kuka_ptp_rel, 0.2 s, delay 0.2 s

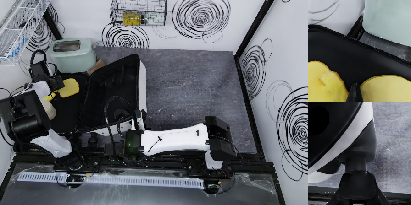R joints 92 101 81 -74 45 85, 109 6 177, 71 -2 -70, 10 -99 13, 42. L joints 24 92 53 -7 -3 -3, 382 485 115, 61 32 -73, 47 -88 1, 0. Camera -176 -43 894, 51 0 -86, 3 -100 2

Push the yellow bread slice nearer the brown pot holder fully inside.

R: GRIP(36.1)
L: PTP_REL {A1 0.07, A2 -0.09, A3 -0.02, A4 0.08, A5 0.11, A6 0.13}
L: GRIP(0.4)
